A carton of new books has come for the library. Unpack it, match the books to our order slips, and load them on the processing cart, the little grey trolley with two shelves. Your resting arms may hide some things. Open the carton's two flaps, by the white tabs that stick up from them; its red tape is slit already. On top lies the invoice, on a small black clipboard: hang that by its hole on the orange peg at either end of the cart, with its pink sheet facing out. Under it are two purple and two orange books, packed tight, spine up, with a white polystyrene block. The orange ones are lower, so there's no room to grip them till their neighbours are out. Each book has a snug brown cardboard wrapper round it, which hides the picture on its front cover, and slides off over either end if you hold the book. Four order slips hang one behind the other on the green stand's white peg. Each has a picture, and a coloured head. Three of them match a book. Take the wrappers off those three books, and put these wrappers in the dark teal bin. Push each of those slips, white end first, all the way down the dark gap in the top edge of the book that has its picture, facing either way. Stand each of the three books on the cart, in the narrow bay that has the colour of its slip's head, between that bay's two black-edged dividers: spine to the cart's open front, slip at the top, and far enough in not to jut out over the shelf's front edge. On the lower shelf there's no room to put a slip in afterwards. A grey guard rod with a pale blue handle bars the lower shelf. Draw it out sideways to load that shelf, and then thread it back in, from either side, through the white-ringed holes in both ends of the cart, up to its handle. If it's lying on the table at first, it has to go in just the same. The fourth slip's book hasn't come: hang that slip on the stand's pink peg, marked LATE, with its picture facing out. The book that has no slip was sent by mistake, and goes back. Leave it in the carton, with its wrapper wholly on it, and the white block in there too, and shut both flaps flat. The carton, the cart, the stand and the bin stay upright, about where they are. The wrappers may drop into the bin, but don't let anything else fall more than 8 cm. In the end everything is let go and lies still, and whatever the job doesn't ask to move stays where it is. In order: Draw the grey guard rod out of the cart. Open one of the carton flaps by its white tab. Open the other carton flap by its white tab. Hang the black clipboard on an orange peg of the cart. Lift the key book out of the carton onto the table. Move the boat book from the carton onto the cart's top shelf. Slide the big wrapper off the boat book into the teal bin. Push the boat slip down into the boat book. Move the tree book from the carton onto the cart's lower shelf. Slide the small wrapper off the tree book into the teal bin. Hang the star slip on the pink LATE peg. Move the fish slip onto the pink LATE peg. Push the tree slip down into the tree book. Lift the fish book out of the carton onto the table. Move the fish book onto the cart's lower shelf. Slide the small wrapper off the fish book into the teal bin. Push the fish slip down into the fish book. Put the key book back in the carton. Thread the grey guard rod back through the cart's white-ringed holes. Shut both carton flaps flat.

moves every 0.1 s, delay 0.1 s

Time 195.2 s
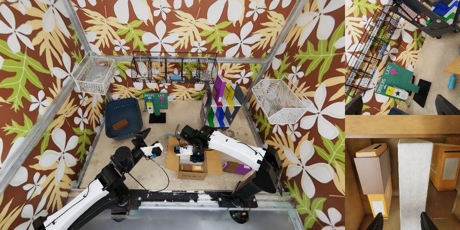C550 R531687326498600502507498600042 L476648340554508584540585466083

R502498483500500505500
R500499486500500505500
R498497489501500505500
R497497490501499505500
R497497490501499505500
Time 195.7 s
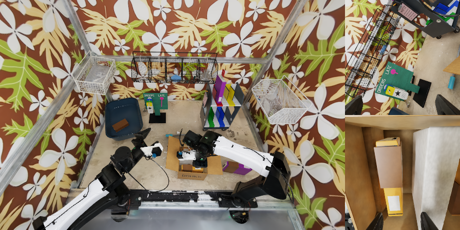C550 R533688320496600501508500600042 L476648340554508584540585466083

R498497490501499505500
R497496492501499505500
R496495494501499505500
R495495497501499505500
R495495497501499504500
